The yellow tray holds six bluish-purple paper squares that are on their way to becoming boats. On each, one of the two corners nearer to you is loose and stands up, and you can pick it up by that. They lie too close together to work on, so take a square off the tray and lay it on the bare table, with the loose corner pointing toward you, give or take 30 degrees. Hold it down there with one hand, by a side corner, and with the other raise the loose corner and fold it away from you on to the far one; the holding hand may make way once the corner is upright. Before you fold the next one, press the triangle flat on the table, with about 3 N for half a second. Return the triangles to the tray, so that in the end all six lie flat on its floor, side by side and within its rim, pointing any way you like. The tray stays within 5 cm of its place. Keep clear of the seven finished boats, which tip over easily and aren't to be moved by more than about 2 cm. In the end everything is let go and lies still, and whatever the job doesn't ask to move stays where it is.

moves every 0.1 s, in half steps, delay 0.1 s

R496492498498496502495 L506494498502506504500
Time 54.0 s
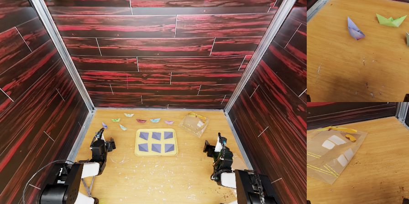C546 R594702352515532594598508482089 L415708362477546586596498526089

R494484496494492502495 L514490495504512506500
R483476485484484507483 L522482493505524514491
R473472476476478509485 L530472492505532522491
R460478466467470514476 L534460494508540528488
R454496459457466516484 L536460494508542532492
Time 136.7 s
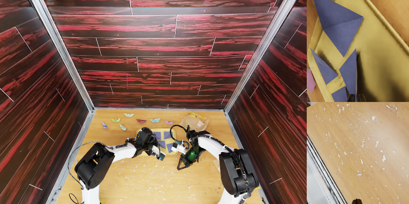C546 R533705314440571463556571543000 L507714355559572537449569448001

L498478496506500498500
L498476496506500498500
L500478498506500496500
L502484500
L502494500
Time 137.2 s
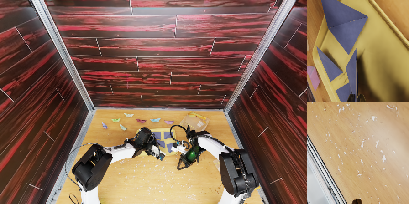C546 R533705314440571463556571543000 L507711355560570538450570449001

hold
hold
R500500500500500500490 L502480502504502498500
L504460504508502494500
L491448480504488498500
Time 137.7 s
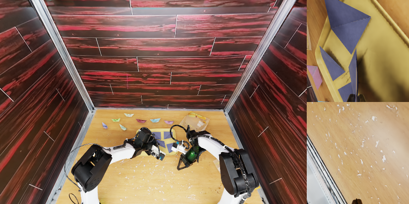C546 R533705314440571463556571543000 L507710355561569539451571450001

L477446455500476502500
L473464449494474504500
L471486440492466504500
L466508438492460506500
L466520438490462509500
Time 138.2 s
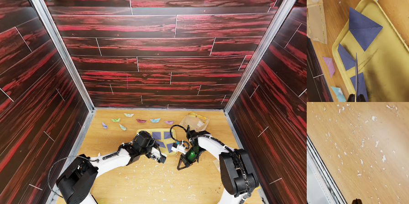C546 R533705314440571463556571543000 L505699346558567547458574448001

L470512436494460506500
L469506442498456504500
L467510442498456504500
R482498505502500502500 L466510438498456504500
R465496510502502506500 L462510438498452504500
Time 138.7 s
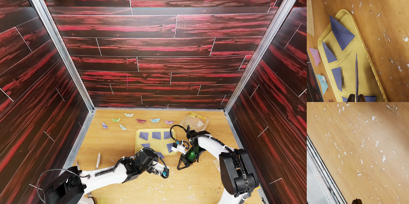C546 R533705314440571463556571543000 L503701329547569555466572439001

R459496514504502508500 L463510444500454504500
R435500516502502506500 L461516442500456504500
R419504519502504502500 L457524442500458504500
R421504519 L457524452500462506500
R421508519504506500500 L459536456502470506500
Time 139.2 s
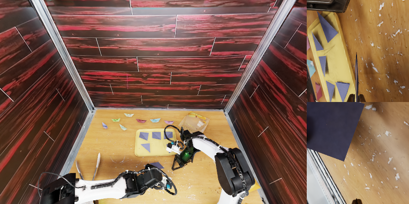C546 R524706314440570461555571543000 L501702313537570562477571434001

R425510518504508500500 L462544464504474508500
R429512518504508500500 L464552468505480510500
R440516509504506502500 L473546478502484508500
R454518507504506502500 L479536489504486504500
R466518504504506504500 L484526495504490500500
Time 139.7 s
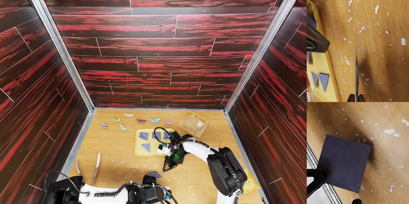C546 R512709313441571462557570543000 L498709304531570565482571432001

R474522495 L490520495506492500500
R482518495 L494516498504492500500
R488514499 L496512502504494500500
R492510500 L494512504504494500500
R494508498 L492512506504494502500
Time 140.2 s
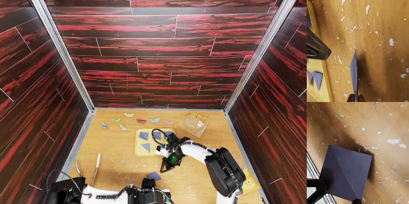C546 R509712312440571464557570542000 L497711302531569565485571432001

R494506498 L492510506504494504500
R492502500 L494514508504496504500
R492502500 L495520510504496506500
R494502500 L493526510504496506500
R494502500 L493524512504496508500
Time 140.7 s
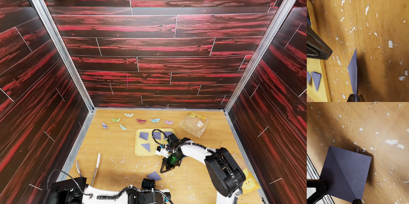C546 R509713312439571464558570542000 L497712302532569565487572431001

R494502500 L491518513504496506500
R496500500 L493512510504496506500
L492510508504498506525
L492510508504498508525
L491510511504496508514
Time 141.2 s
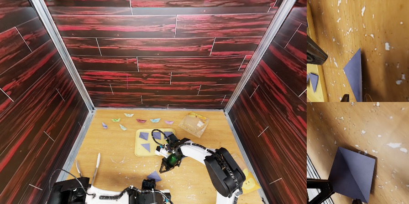C546 R508713312439571465557571542000 L497714302532568565487572431019

L490510509504498508500
L492504506504498506500
L496500506
L496500504
hold
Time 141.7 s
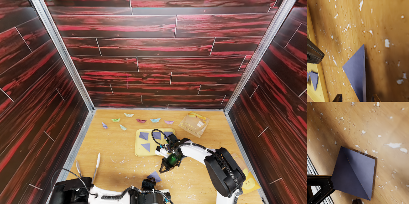C546 R508713312439571465557571542000 L497715303530568567486573433026

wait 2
R498506496
R496510494
R494516492502500500500
R492516494
R492510498
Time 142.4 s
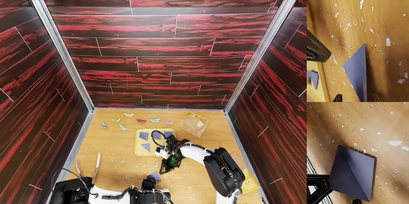C546 R508715311439571464557571542000 L496715303530568567486573433026

R490510503
R490512503
R490516499
R492516496
R492510500
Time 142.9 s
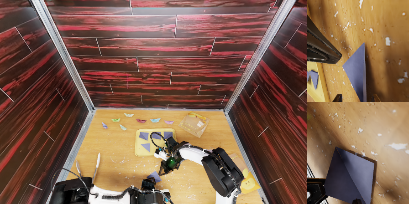C546 R507717310439571464557571542000 L496715303529568567485573433026

R492510502
R492512500
R494512500
R496508500
R496502504
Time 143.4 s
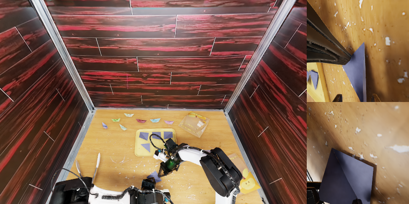C546 R506720309439571464557571542000 L496715303529568567485573433026

R496500504
R496500504
R498500504
hold
R500506502
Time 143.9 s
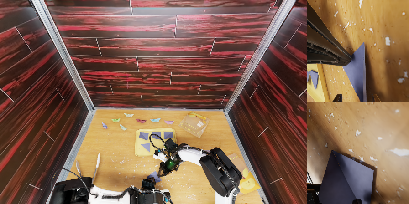C546 R505720309439571465557571542000 L496715303529568567485573433026

R502512500500500498500
R504516498498500498500
R504518496496500496500
R506518494496500496500
R504516496496500496500
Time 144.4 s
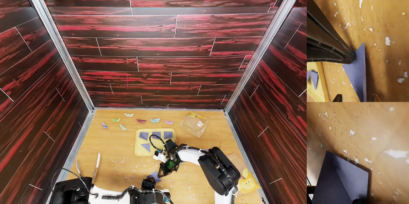C546 R505721309439570464557571542000 L496715303529568567485573433026

R506518494494500494500
R506522494494500494500
R500500500500500500500
R500500500500500500500
hold
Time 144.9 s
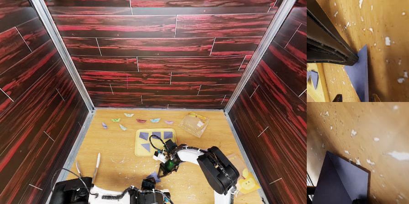C546 R505722308438569462556573540000 L496715303529568567485573433026

hold
L510490501
R502504500 L518480505498502500500
L519466517498502496500
R502504502 L516456527
L508474534
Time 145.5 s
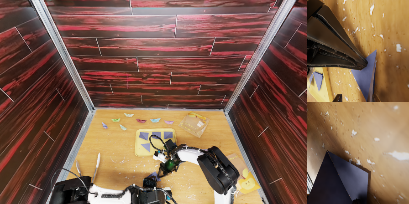C546 R505722308438569462556573540000 L498712305529568567487573433026

L510488535
L512500533500506500500
L514504529500506500500
L515504515500506500500
L516500505500506498500
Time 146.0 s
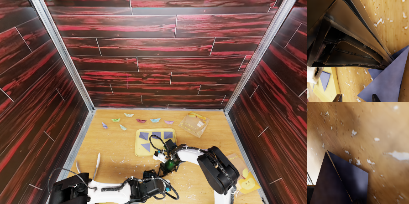C546 R505722308438569462556573540000 L497711312527569567486572432026

L516496499502506496500
L516494499502504496500
R505480514506504502500 L514494499
R509456526512508505500 L512496499
R530436528510506505500 L506508500500502498500
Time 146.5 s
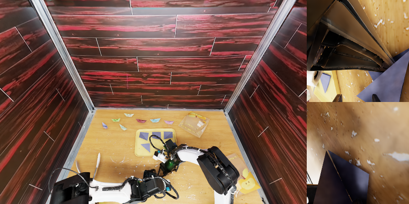C546 R505722309438569463556572541000 L498712313528569567485572433026

R548420529508504506500 L498520498498502500500
R555416523502500506500 L492528496498502504500
R562430498500502504500 L490526499498502504508
R569446476498506504500 L490526501498500504508
R576456458496510502500 L492520504498500502505
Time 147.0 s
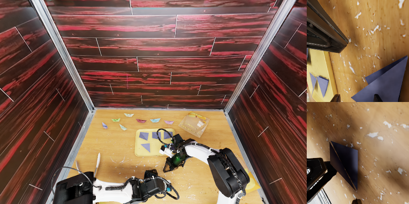C546 R515713313436570468559571539000 L499714313529568567485572433031

R579466453496516502500 L494520504
R578468457498520504500 L494518504500500500500
R572470462500520504500 L496518504
R572470466502520504500 L494518502
R572474466504518504500 L494516502500500500500
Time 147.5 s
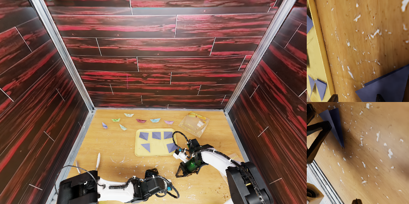C546 R532710305433570476565571528000 L500715314529568567485573433034

R574476464504518502500 L494514500
R574476458502518502500 L492514500
R572474456502518504500 L490514499
R565476454500516504500 L488514499
R540478464500508504500 L488514497
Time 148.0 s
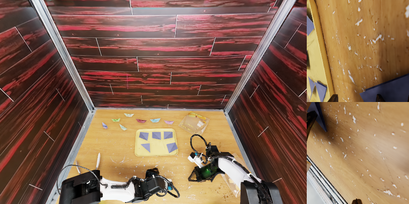C546 R548709300431572489570570517000 L501716315531567568486573433034

R530478464498504506500 L486514497
R526480468498504506500 L488512497
R530480468498506506500 L492508498
R524480471498504506500 L492506498
R516480473498502506500 L492506498
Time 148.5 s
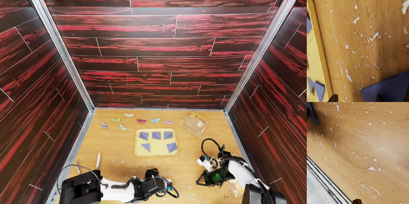C546 R557708296430572494571570511000 L500717315531567568486573433034

R511482475498502506500 L492506498
R507482478498502506500 L494506498
R505482484500502508500 L494506498
R505480488502504508500 L494506498
R508480492504506508500 L494506498
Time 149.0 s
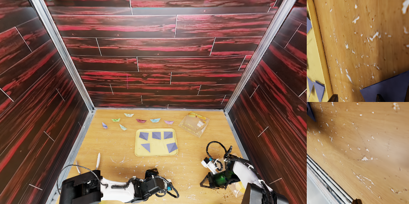C546 R561707294430571495571570508000 L500717315531567568487573433034

R504480492502504508500 L494504498
R497482490502502508500 L494504498
R491482490500500508500 L494504498
R490484493500500506500 L496504498
R490484493498500506500 L496504498
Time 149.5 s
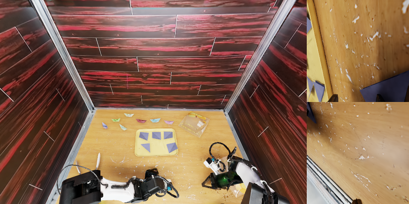C546 R563707294429571498571570508000 L500717315530567568487573433034

R490484493498502506500 L496504498
R492484494500502506500 L496504498
R494486496 L496504498
R494490500 L496502498
R496494502 L496502498
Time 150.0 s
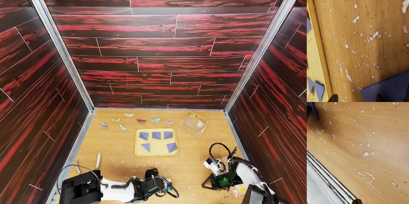C546 R562705292428570497570571508000 L500717315530567568486573433034

R498498504 L496502498
R500498504 L496502498
L498502498
L496502498
L498502498
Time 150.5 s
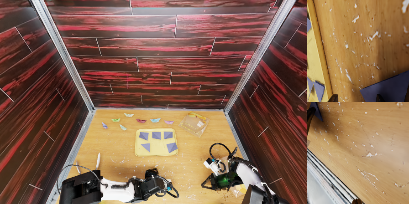C546 R561705293427569498568573508000 L500717315530567568486573433034

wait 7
L504476500502500492500
L510448503503500484500
L510450501489498491500
L520450505476498493500
L532460506466496498507
L538466504460498500507
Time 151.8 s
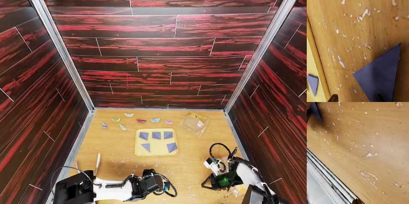C546 R561705293427569498568573507000 L496716314524575561482566427036

L534474500456500503509
L530486496454500507506
L526490495454502509509
L530488494454504509506
L530488494454504507508
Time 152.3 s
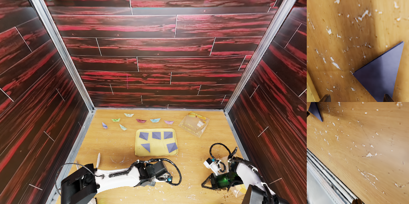C546 R561705293427569498568573508000 L496715315513592537479539410050

L530488494456504507506
L528498494458504506512
L526506493462506506509
L524510495474506501512
L526508499486506497508
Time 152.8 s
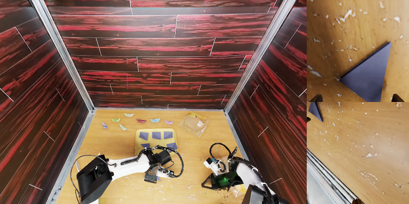C546 R561705293427569498568573508000 L496718313501600509479509403067

L530498504496506492505
L539490512501506488500
L543486518505504484500
L545482519507504484500
L545482521507504484500
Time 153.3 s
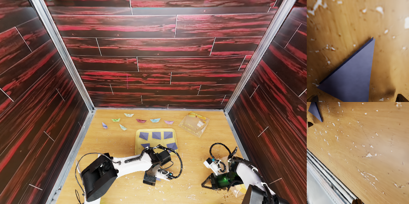C546 R561705293427569499568572508000 L494721311496600501478500403073

L545482521507504484500
L539494518505504488500
L525506513504502492500
L512518505500502498500
L506514502
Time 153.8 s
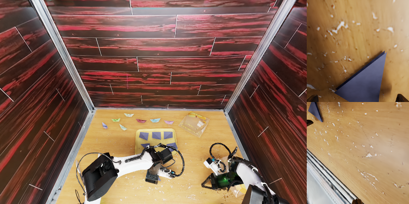C546 R561705293427569499568572508000 L498720313501600503477503403073

L504516502500500502500
L502516500500500502500
L502518500498500502500
L502512502
L504508502
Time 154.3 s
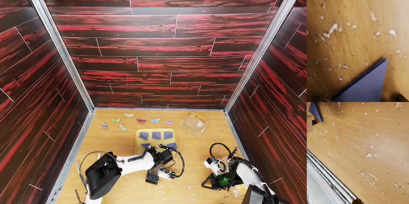C546 R561705293427569499568572508000 L498722312498600501476501403073

L504508502
L504508502
L504508502
L504508502
L504506502
L504506502
L504506502502500500465
L504506502502500500465
L504506506504500500481
L502506508504500500492
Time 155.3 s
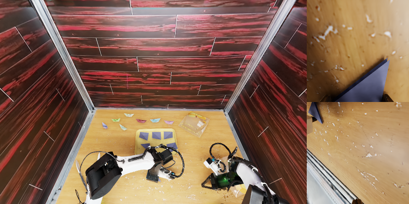C546 R561705293427569499569572508000 L498722312499600499476499403047

L500504508504500502492
L502504508504500502492
L502504508
L502504508
L502504508
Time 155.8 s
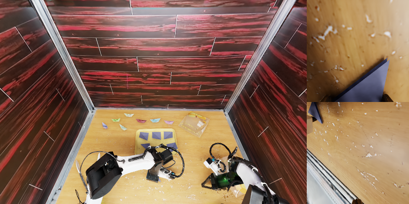C546 R561705293427569498569572508000 L498722312498600499476499403047

L502504508
L502504508
L502504508
L502504508
L502504508
L507488510508500496490
L511472513511500489490
L511474513512500491490
L509474512512500491490
L507474510510500493490
L502476508508500494490
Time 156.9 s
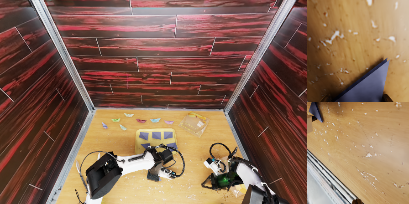C546 R561705293427569498569572508000 L499722312500600500476500403047

L502476506508500496490
L502476506508500496490
L500478506508500496490
L496484502
L496494498
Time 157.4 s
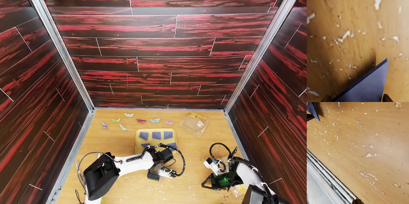C546 R561705293427569498569572508000 L500720314503600504476505403047

L496502496
L496504496
L496504498
L498504498
hold
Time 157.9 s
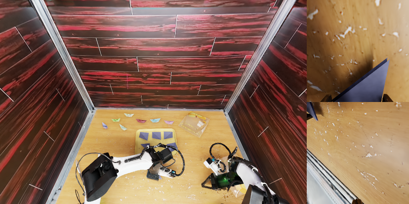C546 R561705293427569498569572508000 L499719314503600505476506403047

hold
L500492504498494500490
L501482510498488500490
L503464526496478500490
L509450544496470500490
L512450567498464498490
L508466574494462500490
L499488552492470504490
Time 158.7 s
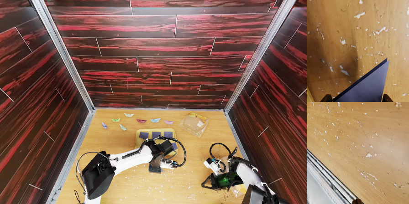C546 R561705293427569498569572508000 L502710322506600507489508401047

L499502554490472505490
L503508560492472502490
L510508564494472500490
L512510571494472498490
L512512573494472496490
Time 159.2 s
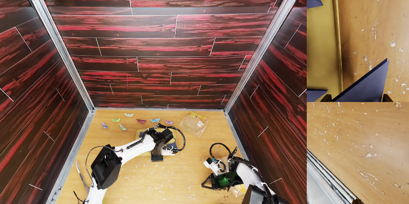C546 R561705293427569498569572508000 L503709335504600507507507400047

L514512565494476496490
L510522568492478498490
L510530564490482503490
L509530552490486503490
L500540538486490505490
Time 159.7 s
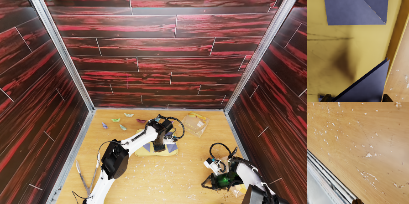C546 R561705293427569498569572508000 L506710351505600508519507402047

L495542522484494507490
L497536516486496505490
L496524508490498503490
L496512500492498500490
L500506500
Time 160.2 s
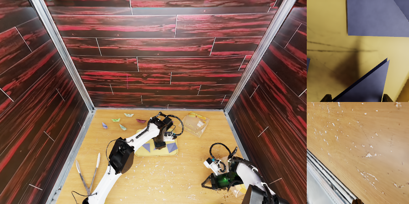C546 R561705293427569498569572508000 L506715356502600504523504403047

L502506502
L502506502
L500508502
L500508502
L500508502
L498518500494500502490
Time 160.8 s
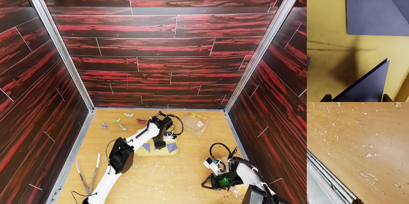C546 R561705293427569498569572508000 L506715356503600503523503403047

L498524498494500504490
L496526494494502504490
L496524492496502504490
L496518494496502504490
L496522494496502504490
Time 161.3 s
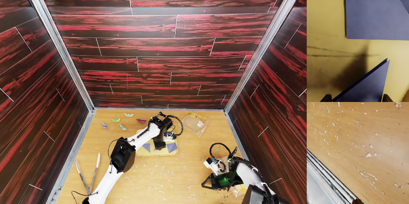C546 R561705293427569498569572508000 L506718356501600501523501403047

L494528492494502504490
L496522494496502504490
L496514494
L496510496
L496508496
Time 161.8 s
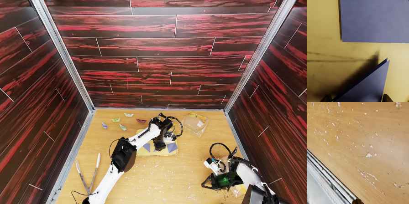C546 R561705293427569498569572508000 L506721355500600499523499403047

L498508496
L496508496
L498508496
L496508496
L500504500
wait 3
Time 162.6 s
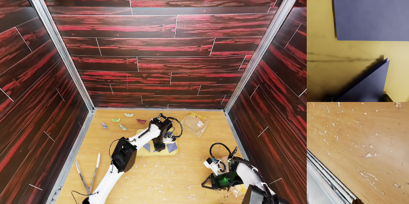C546 R561705293427569498569572508000 L505722355499600498523498403047

L502500502500500500516
L502500502500500500516
L502500502500500500512
hold
hold
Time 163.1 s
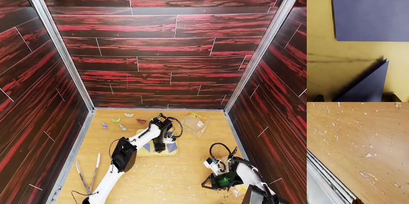C546 R561705293427569498569572508000 L505722355499600498523498403061

hold
L504464506508500494500
L509428510513500489500
L509412512517500485500
L509398512519500483500
L526400501531490484500
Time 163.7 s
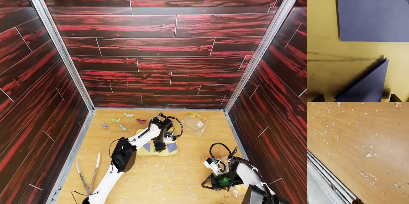C546 R561705293427569498569572508000 L506719355501600500523500403061

L541414488541482488500
L553432479548474491495
L571438474553470489495
L573438482557466487492
L566438490559462485495
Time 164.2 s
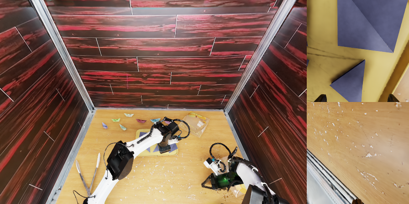C546 R561705293427569498569572508000 L514711350502598520529518406056

L562436498561460482493
L560436499561458482495
L560436495561458482493
L558438491561458484495
L556446493559460485493
